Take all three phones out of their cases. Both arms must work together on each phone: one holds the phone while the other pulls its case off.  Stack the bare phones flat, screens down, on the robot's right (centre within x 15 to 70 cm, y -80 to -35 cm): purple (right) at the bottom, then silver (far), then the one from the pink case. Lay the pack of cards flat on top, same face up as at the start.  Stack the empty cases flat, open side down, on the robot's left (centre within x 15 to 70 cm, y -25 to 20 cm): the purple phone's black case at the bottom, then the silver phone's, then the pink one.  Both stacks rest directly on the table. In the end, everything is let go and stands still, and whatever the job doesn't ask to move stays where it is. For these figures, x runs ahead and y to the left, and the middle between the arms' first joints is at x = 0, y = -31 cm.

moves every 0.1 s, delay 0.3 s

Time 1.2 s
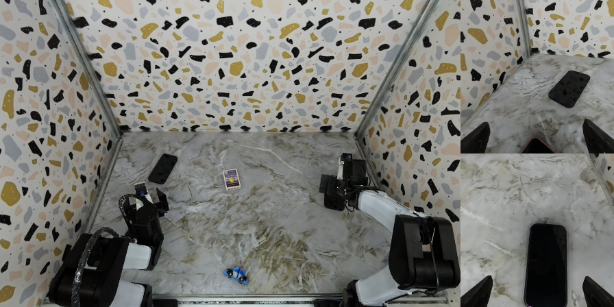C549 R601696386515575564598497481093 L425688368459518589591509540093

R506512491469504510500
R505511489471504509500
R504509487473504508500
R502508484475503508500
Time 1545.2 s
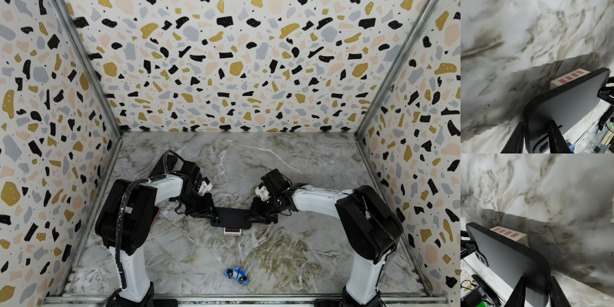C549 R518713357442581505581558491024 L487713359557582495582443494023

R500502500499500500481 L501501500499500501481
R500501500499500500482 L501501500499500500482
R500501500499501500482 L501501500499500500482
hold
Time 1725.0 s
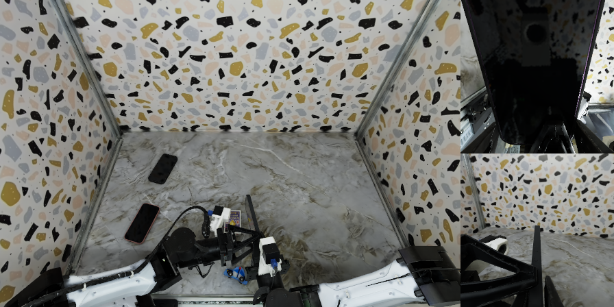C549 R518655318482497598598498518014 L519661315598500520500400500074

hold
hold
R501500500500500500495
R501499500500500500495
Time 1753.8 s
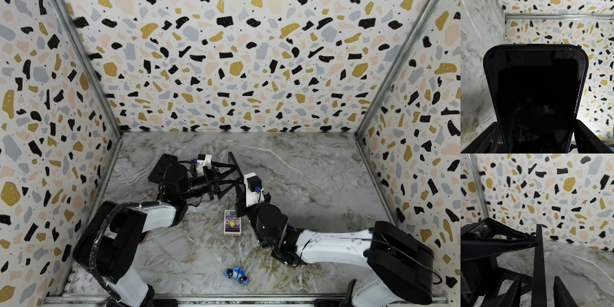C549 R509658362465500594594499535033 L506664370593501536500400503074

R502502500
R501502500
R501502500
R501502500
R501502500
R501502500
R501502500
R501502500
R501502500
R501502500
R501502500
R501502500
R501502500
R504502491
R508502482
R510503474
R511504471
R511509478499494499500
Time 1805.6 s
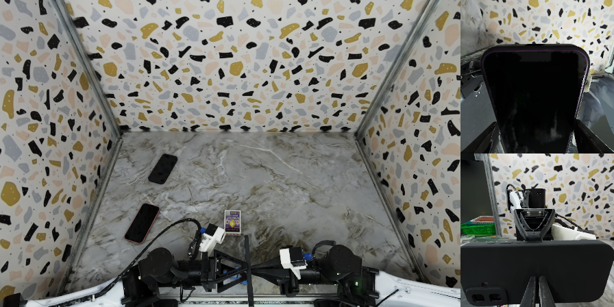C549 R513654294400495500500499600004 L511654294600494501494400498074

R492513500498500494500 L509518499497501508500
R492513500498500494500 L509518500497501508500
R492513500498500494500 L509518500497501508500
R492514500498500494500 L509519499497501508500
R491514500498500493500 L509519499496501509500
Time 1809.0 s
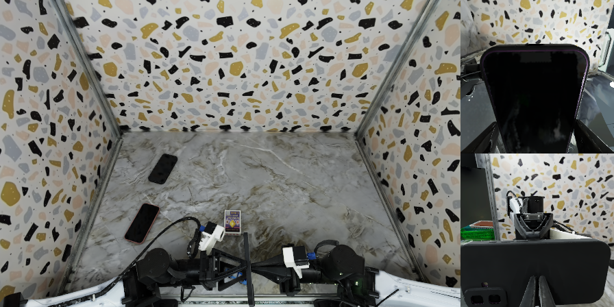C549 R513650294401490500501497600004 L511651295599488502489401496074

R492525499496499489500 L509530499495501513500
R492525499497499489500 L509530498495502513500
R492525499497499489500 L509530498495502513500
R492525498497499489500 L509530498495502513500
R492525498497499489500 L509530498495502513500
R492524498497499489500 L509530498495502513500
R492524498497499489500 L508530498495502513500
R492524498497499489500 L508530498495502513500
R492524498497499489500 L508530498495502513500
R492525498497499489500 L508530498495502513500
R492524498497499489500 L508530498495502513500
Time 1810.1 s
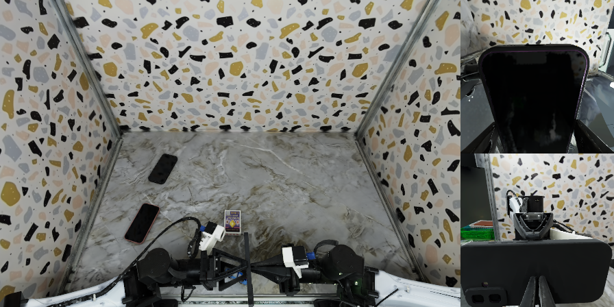C549 R513651295400490500501498600004 L511651295599489502489401496074

R493524498497499489500 L508530498495502513500
R493524498497499489500 L508530498495502513500
R493524498497499490500 L508530498495502513500
R493525498497499489500 L508530498495502513500
R493524498497499489500 L508530498495502513500
R493524498497499490500 L508530499495502513500
R493525498497499490500 L508530499495502513500
R493525498497499489500 L508530499495501513500
R493524498497499489500 L508530499495501513500
R493524498497499490500 L508530499495501513507
R493524498497499490500 L508530498495502513500
R493524498497499490500 L508530498495502513500
R493524498497499490500 L508530498495502513500
R493524498497499490500 L508530498495502513500
R493524498497499490500 L508530498495502513500
R493524498497499489500 L508530498495502513500
R493524498497499490500 L508530498495502513500
R493525498497499490500 L508530498495502513500
R493524498497499490500 L508530498495502513500
R493524498497499490500 L508530498495502513500
R493524498497499490500 L508530498495502513500
R493524498497499490500 L508530498495502513500
R493524498497499490500 L508530499495502513500
R493524498497499490500 L508530499495501513500
R493524498497499490500 L508530499495501513500
R493524498497499490500 L508530499495501513500
R493524498497499490500 L508530498495502513500
R493524498497499490500 L508530498495502513500
R493524498497499490500 L508530498495502513500
R493524498497499490500 L508530498495502513500
R493524498497499490500 L508530498495502513500
R493524498497499490500 L508530498495502513500
R493524498497499490500 L508530498495502513500
R493524498497499490500 L508530498495502513500
R493524498497499490500 L508530498495502513500
R493524498497499490500 L508530498495502513500
R493524498497499490500 L508530498495502513500
R493524498497499490500 L508530498495502513500
R493524498497499490500 L508530498495502513500
R493524498497499490500 L508530499495502513500
R493524498497499490500 L508530499495501513500
R493524498497499490500 L508530499495501513500
R493524498497499490500 L508530499495501513500
R493524498497499490500 L508530498495502513500
R493524498497499490500 L508530498495502513500
R493524498497499490500 L508530498495502513508
R493524498497499490500 L508530498495502513500
R493524498497499490500 L508530498495502513500
R493524498497499490500 L508530498495502513500
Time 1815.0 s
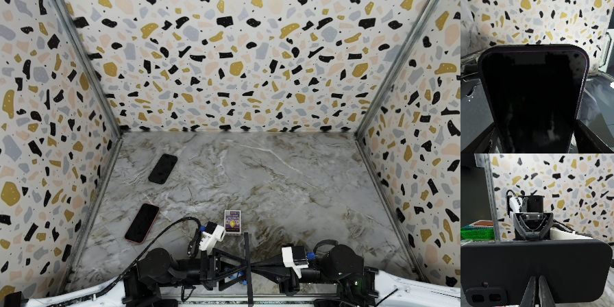C549 R513651295400491500501498600004 L511651295599489502489401496074

R493524498497499490500 L508529498495502513500
R493524498497499490500 L508530498495502513500
R493524498497499490500 L508530498495502513500
R493524498497499490500 L508529498495502513500
R493524498497499490500 L508530498495502513500
R493524498497499490500 L508529498495502513500
R493524498497499490500 L508530498495502513500
R493524498497499490500 L508530499495502513500
R493524498497499490500 L508530499495501513500
R493524498497499490500 L508529499495501513500
R493524498497499490500 L508529499495501513500
R493524498497499490500 L508530498495502513500
R493524498497499490500 L508530498495502513500
R493524498497499490500 L508530498495502513500
R493524498497499490500 L508530498495502513490
R493524498497499490500 L508530498495502513490
R493524498497499490500 L508530498495502513490
R493524498497499490500 L508530498495502513490
R493524498497499490500 L508530498495502513490
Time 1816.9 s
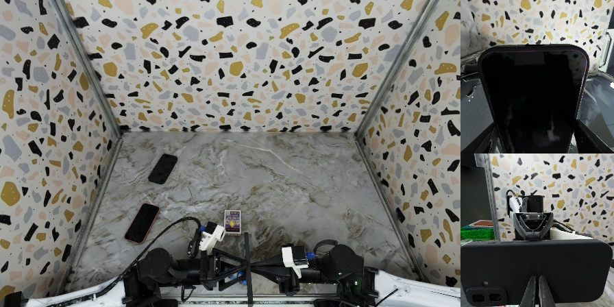C549 R513651295400491500501498600004 L511651295599489502489401496074

R493524498497499490500 L508530498495502513490
R493524498497499490500 L508530498495502513490
R493524498497499490500 L508530498495502513490
R493524498497499490500 L508530498495502513490
R493524498497499490500 L508529498495502513490
R493524498497499490500 L508530498495502513490
R493524498497499490500 L508530499495501513490
R493524498497499490500 L508530499495501513490
R493524498497499490500 L508530498495502513490
R493524498497499490500 L508530498495502513490
R493524498497499490500 L508530498495502513490
R493524498497499490500 L508530498495502513490
R493524498497499490500 L508530498495502513490
R498524498497499490500 L506530498495502513490
R502524498497499490500 L505529498495502513490
R505524498497499490500 L503530498495502513490
R504523498497499490500 L503528499495501512490
R505521499497499492500 L501524499496501510490
R508517498498499493500 L500520499497501508490
R510514498499499495500 L498516499497501507490
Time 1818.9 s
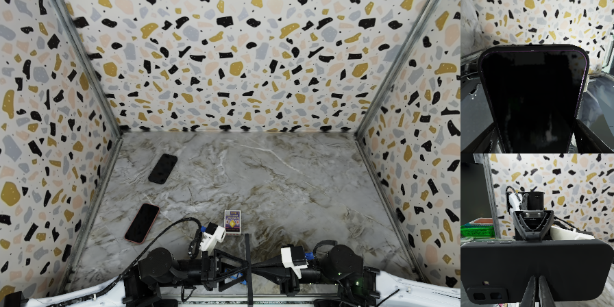C549 R513653294400494501501499600004 L511653295600492502492400497074

R511517499498499494500 L497510498498501504490
R507523500497499492500 L497505498
R504527500497499490500 L497504498
R502529500496499490500 L498502498
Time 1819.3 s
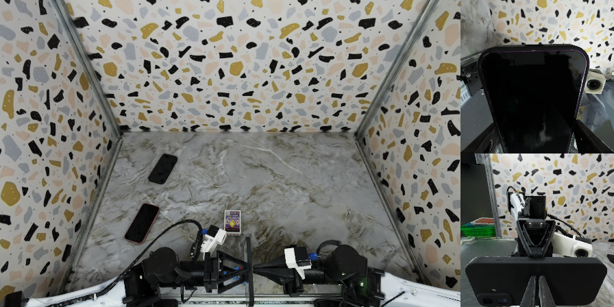C549 R515651294400493500500498600004 L512658295600500502500400500074

R501528500496500490500 L498501499
R501527500497500491500 L498501499
R501527500497500491500 L498501499
R501525500497500492500 L498501499
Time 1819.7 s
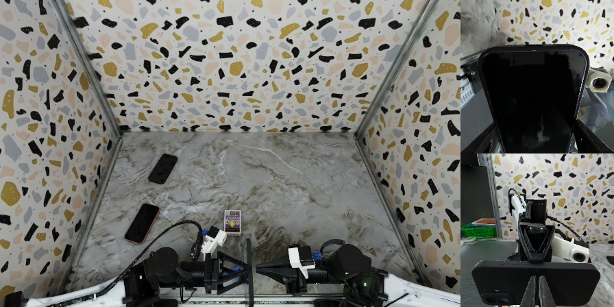C549 R516651294400492499500498600004 L512659294600501501501400501074

R501523500497500493500 L499502500
R501519500498500494500 L499503500
R500511500499500496500 L500504500
R500504500 L500504500
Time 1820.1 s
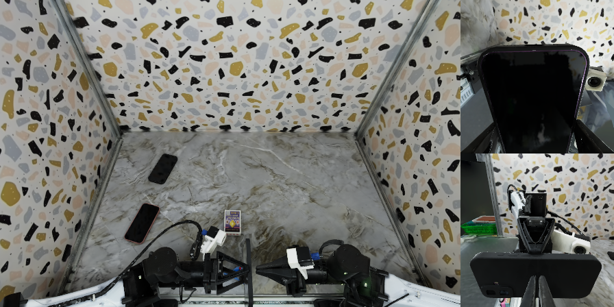C549 R516654294400496500500500600004 L511659294600501501501400501074

L500504500
L500503500
hold
hold
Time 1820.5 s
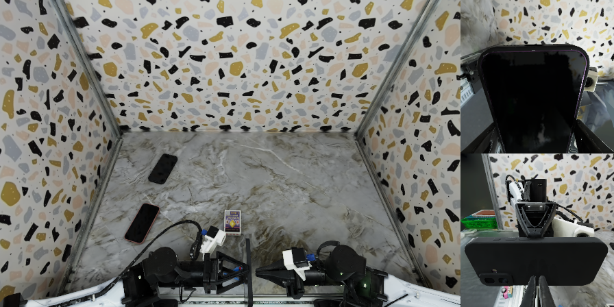C549 R516658294400501500500502600004 L511659294600501501501400501074

hold
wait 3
R500498500508500501540
R500498500517500501540
R500498500523500501524
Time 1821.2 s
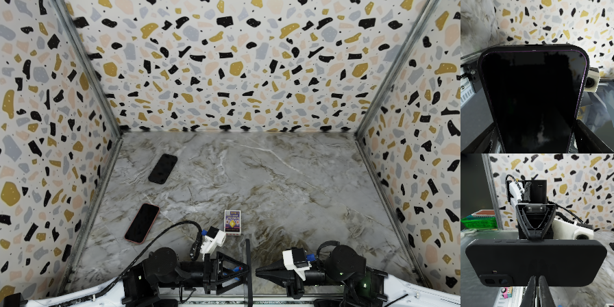C549 R516658294400501500500501600004 L511659294600501501501400501074

R500498500527500501500
R500498500528500501500
R500498500529500501500
R500498500529500501500
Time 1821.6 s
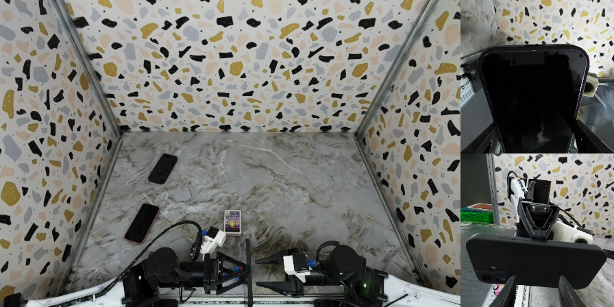C549 R516658294400501499499487599044 L511659294600501501501400501074

R500498500530500501500
R500498500530500501500
R500498501530500501500
R500498501530500501500
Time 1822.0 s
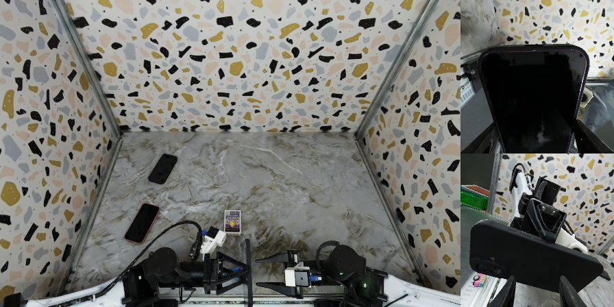C549 R516658293400502499499460592045 L511659294600501501501400501074

R500498500530500501500
R500498499530499501500
R500498499530499501500
R500498499529500501500
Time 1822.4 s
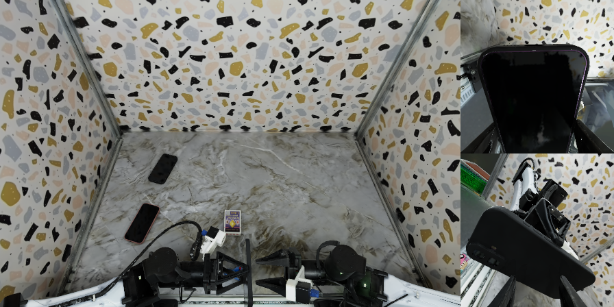C549 R516659294400502499498436577045 L511659294600501501501400501074

R500497500529500501500
R500498500529500501500
R500498500530500501500
R500498500530500501500
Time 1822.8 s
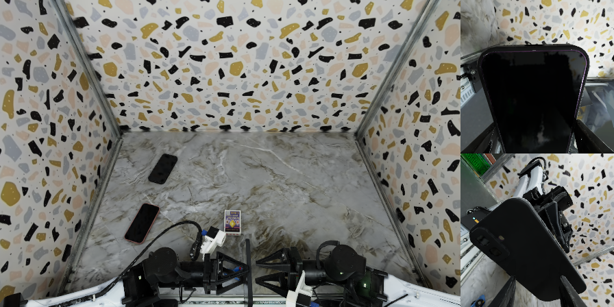C549 R516659293400502499497417555045 L511659294600501501501400501074

R500498500530500501500
R500498500529500501500
R500498500529500501500
R500498500521500501500
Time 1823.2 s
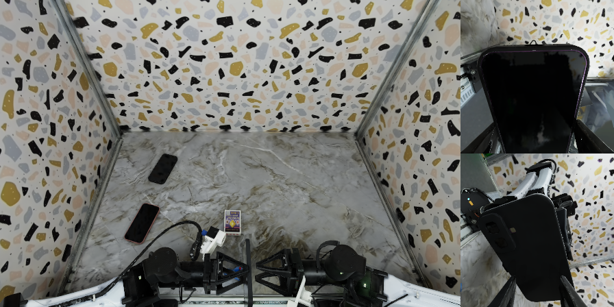C549 R517659293400503499497405530045 L511659294600501501501400501074

R500498500513500501500
R500498500507500501500
R500498500503500501500
R500498500
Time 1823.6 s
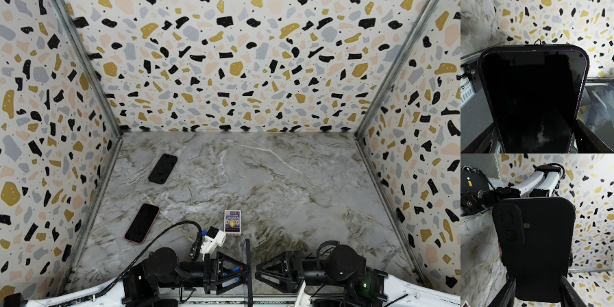C549 R517660294400503499497400505045 L511659294600501501501400501074

R500498500
R500497500
R500498500
hold
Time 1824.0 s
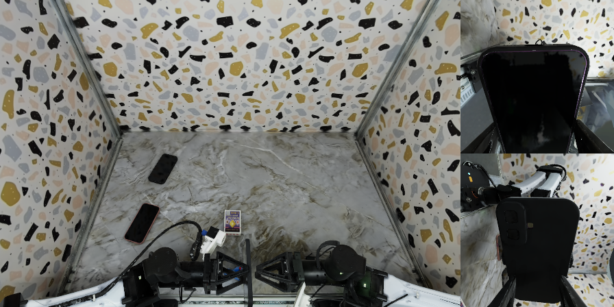C549 R517660294400503499497400501045 L511659294600501501501400501074

hold
hold
hold
hold
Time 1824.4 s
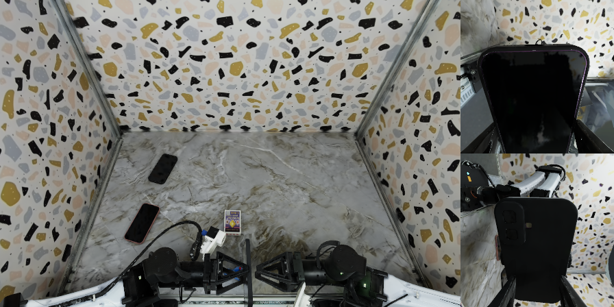C549 R517659294400503499497400501045 L511659294600501501501400501074

R499500496500500500540
R499500492500500500540
R499500489500500500526
R499500490500501500507
R499503494499503499500
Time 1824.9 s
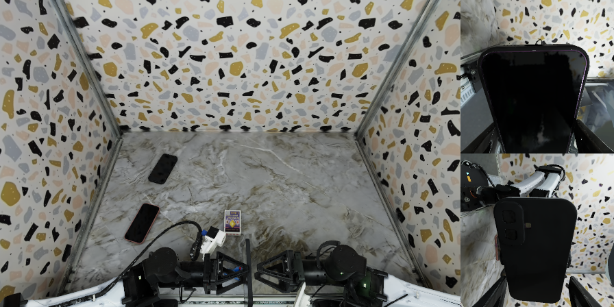C549 R516659293400502499498400501074 L511659294600501501501400501074

R498505496499503498500
R498506496499503497500
R499507497499503497500
R499506499499503497500
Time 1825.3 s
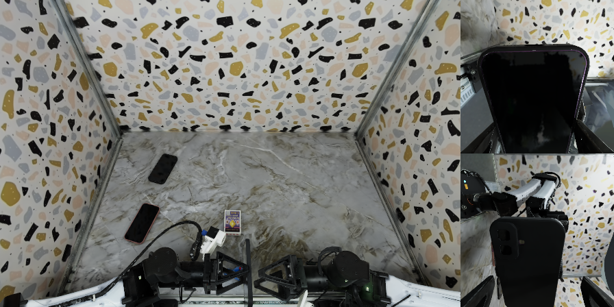C549 R516658289400500497500400500089 L511659294600501501501400501074

R499507501499503497500
R500507502499503497500
R500506502499502497500
R500507501499502497500
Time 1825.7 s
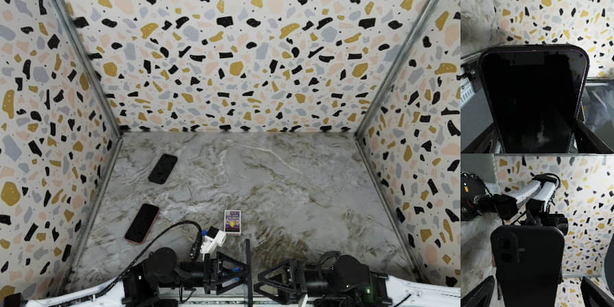C549 R516658287400500497500400500089 L511659294600501501501400501074

R500507501499501497500
R500506501
R500504501
R500502500
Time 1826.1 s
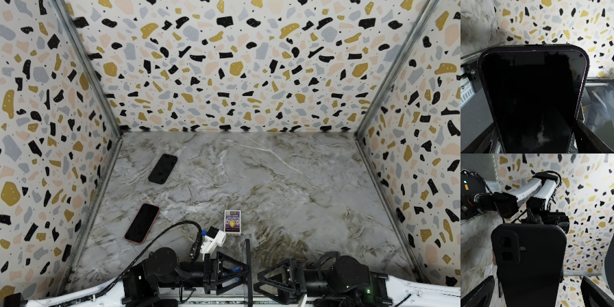C549 R516658287400501499499400500089 L511659294600501501501400501074

hold
hold
hold
hold
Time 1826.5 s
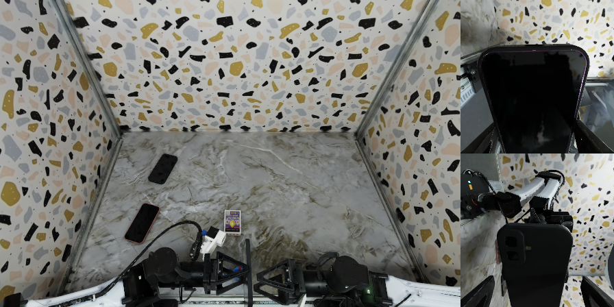C549 R516659288400503499497400501089 L511659294600501501501400501074

R496499499
R493499500
R491497500
R489495501
R491490500501501504500
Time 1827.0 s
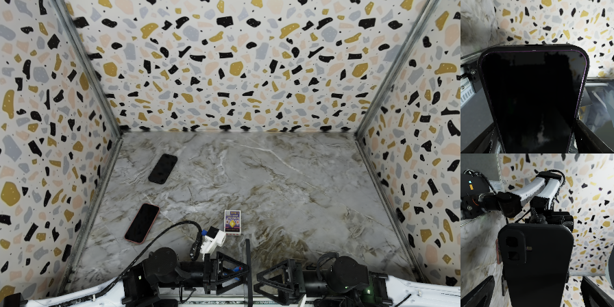C549 R516660287400503499497400501089 L511659294600501501501400501074

R491486500501501505500
R491487501501501505500
R491488501501500504500
R492490502 L501502500
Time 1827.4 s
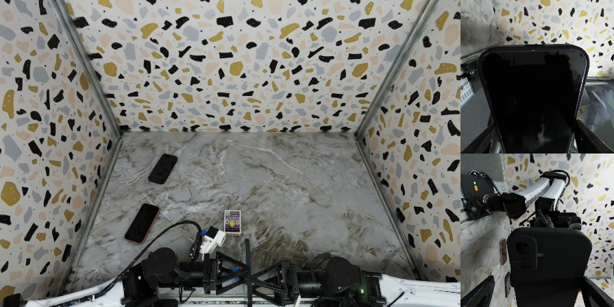C549 R513662287400505499495400501089 L511659294600500501500400501074

R494493502 L501505501
R495494501 L501507501499500503490
R495496501 L501508501499500504490
R495496501 L501509500499500504490
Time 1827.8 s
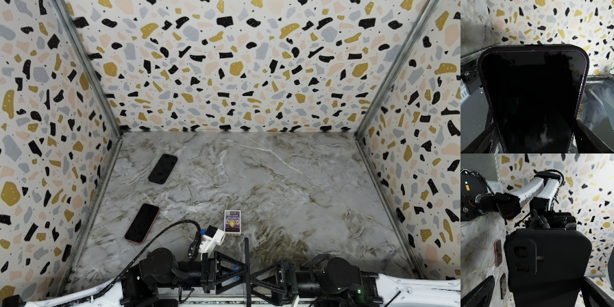C549 R512660287400502499498400500089 L510657294600497501497400500074

R495496501 L501509500499500504490
R496496501 L502509500499500504490
R496497501 L501509501499500504490
R496497501 L501509501499500504490
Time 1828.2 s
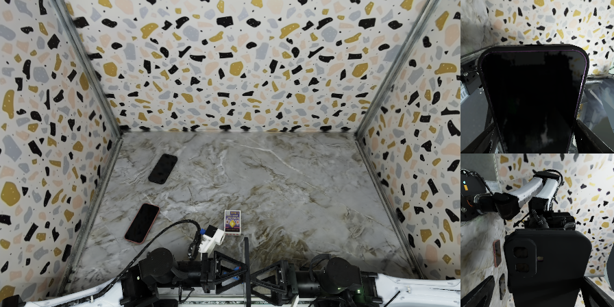C549 R512659287400501499499400500089 L510656294600497501497400499074

R496497501 L501509501499500504490
R496497501 L502509500499500504490
R496497501 L502509500499500504490
R496496501 L502509500499500504490
R496497501500500499460 L501509501499500504490
R496497501500500499460 L501509501499500504490
R496501501500500498479 L501506501
R495506501500500496500
R495506501500500496500
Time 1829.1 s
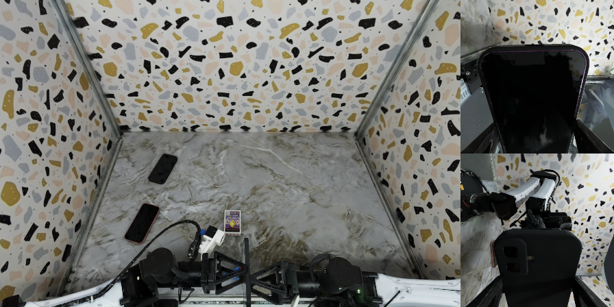C549 R512658287400498499502400500062 L510658294600499500499400500074

R495506501500500496500
R495506501500500496500
R495506501500500496500
R495506501500500496500
R495506501500500496500
R495506501500500496500
R495506501500500496500
R495506501500500496500
R496506501500500496500
R496506501500500496500
R495506501500500495500
R495506501500500495500
R495506501500500496500
R496506501500500496500
R500506502500500496500
R503506501500500496500
R503506501500500495500
R504508500499500495500
R506507500500500496500 L501497500
R506505500 L500495500
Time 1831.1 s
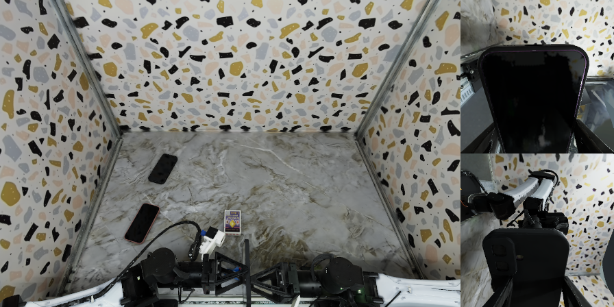C549 R512658287400499499501400500051 L511659294600501500501400501074

R505506500 L500495500
R503510501 L500495500
R501512501 L500495500
R501508501 L500495500
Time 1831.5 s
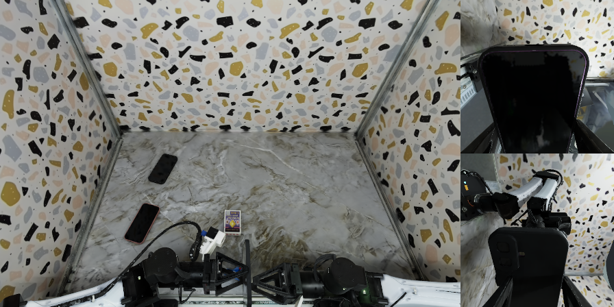C549 R514659287400501499499400501051 L511660294600502500502400501074

L500495499
R500498501 L500495499
R500498501 L500495499
R500498501 L500496500
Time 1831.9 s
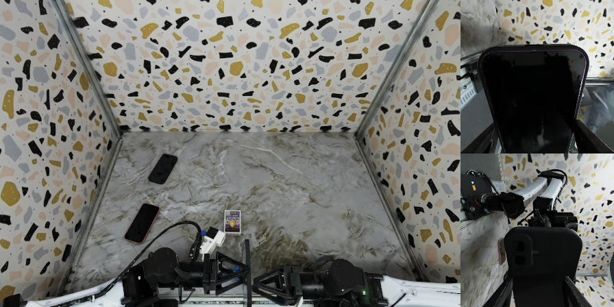C549 R514662287400503500497400501051 L511660294600502501502400501074

R500498501 L500496500
R500498501 L500497500
R500498500 L500497500
R500498499 L500498500
R500498499 L500498500
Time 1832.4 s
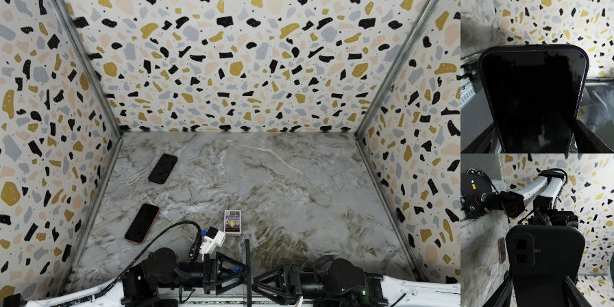C549 R515662287400503500497400501051 L511660294600501501501400501074

R500498499 L500498500
L500498500
L500498500
hold
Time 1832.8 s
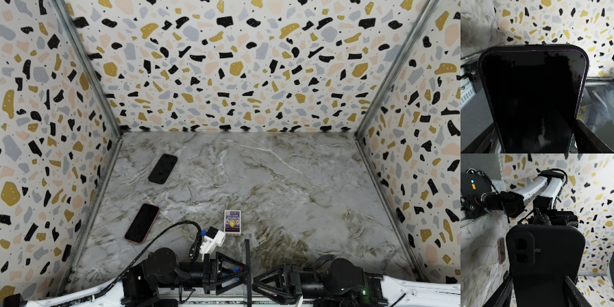C549 R515662287400503500497400501051 L511660294600501501501400501074

hold
hold
hold
R500500500499500500539
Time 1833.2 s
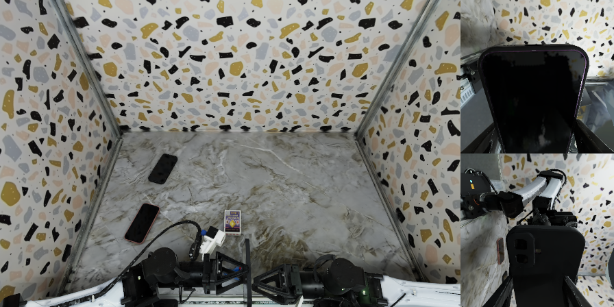C549 R515662287400503500497400500051 L511659294600501501501400500074

R500500500500500500539
R500500500500500500521
hold
hold
hold
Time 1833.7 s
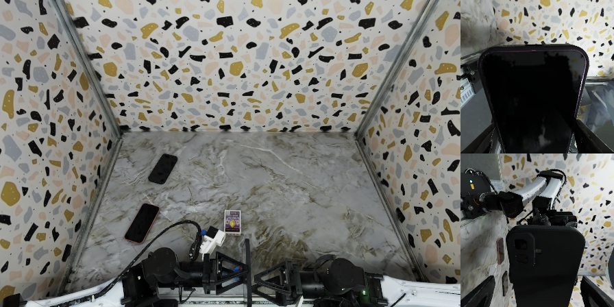C549 R515661287400503500497400500089 L511659294600501501501400500074

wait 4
R497500500
R495500500
R493499500
R491499500
R491497500
R491494500
R493495500
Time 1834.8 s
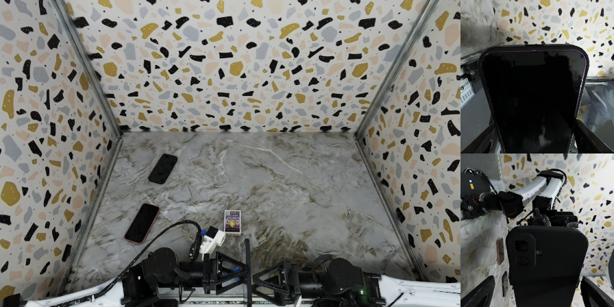C549 R513662288400503500497400500089 L511659294600501501501400500074

R495498500 L501504500
R496501500 L501507500498500503490
R496502500 L501509501498500503490
R496503500499500497500 L501509501498500503490
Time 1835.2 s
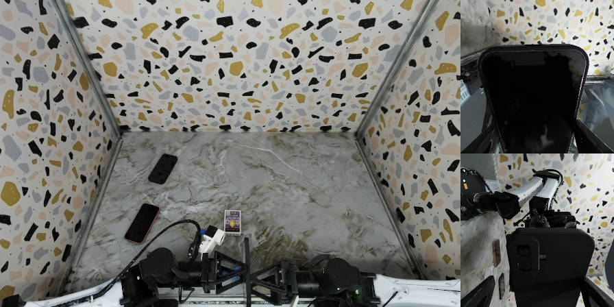C549 R512660288400500499500400500089 L511657294600498501498400499074

R496503500499500497500 L501509500498500503490
R497502500499500497500 L501509500498500503490
R497503500499500497500 L501509501498500503490
R497503500499500497500 L501509500498500503490
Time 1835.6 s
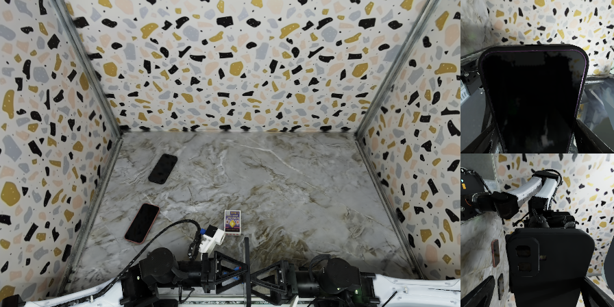C549 R512660288400499499501400500089 L511656294600497501497400499074

R497503500499500497500 L501509500498500503490
R497503500499500497500 L501509500498500503490
R497503500499500497500 L501509500498500504490
R497503500499500497500 L501509500498500503490
R501503500499500497500 L501509500498500504490
R505503500499500497500 L501509500498500503490
R505503500499500497500 L501509500498500503490
R505503500499500496500 L501509500498500503490
R506500500499500497500 L500506500
R505494500 L499504500
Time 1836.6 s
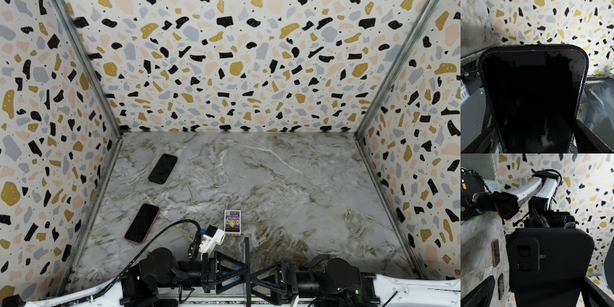C549 R512660287400500499500400500089 L511657294600498501498400499074

R504489500
R502489501
R501489501
R501491501
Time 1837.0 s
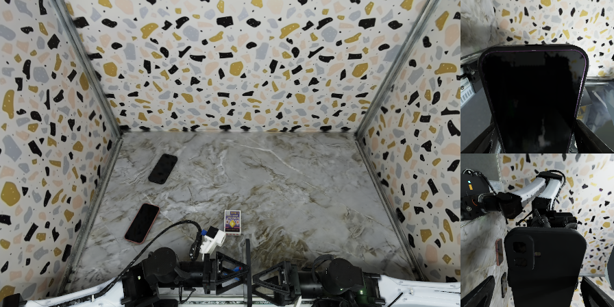C549 R514661287400502499498400500089 L511659294600501501501400501074

R501491501
R501490500
R501489501
R500490500
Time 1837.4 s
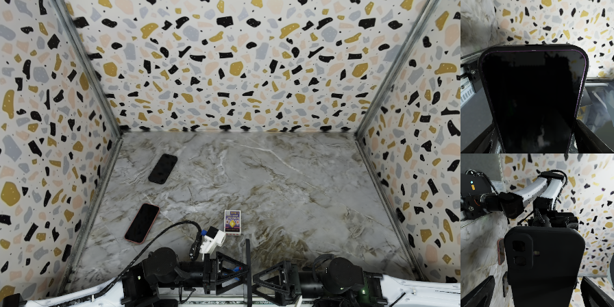C549 R514661287400504499496400500089 L511659294600501501501400501074

R500494500
hold
hold
hold
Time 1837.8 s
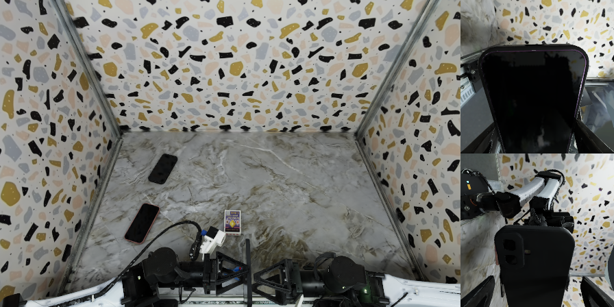C549 R514659287400503499497400500089 L511659294600501501501400501074

hold
hold
hold
hold
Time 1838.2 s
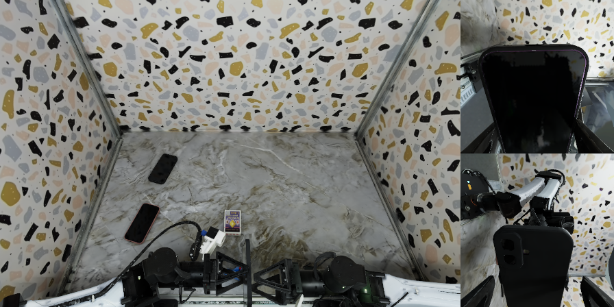C549 R514659287400503499497400500089 L511660294600502501502400501074

hold
hold
hold
hold
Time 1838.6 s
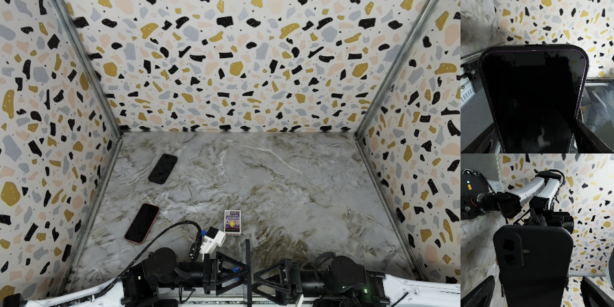C549 R514659287400503499497400501089 L511659294600501501501400501074

R499502500
R498504500
R495504500
R493503500
R493503501
R493501501
R493498500
R494497499
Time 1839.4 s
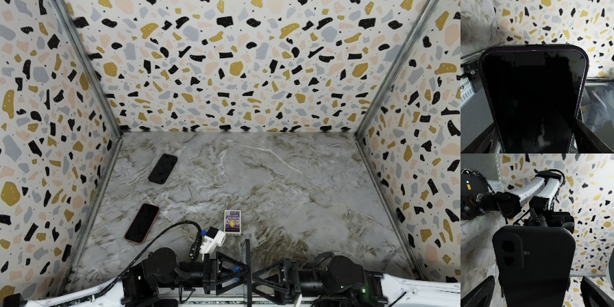C549 R513659288400503499497400501089 L511659294600501501501400501074

R496496499501501503500
R498494501501501503500
R498494502501501503500
R499496502
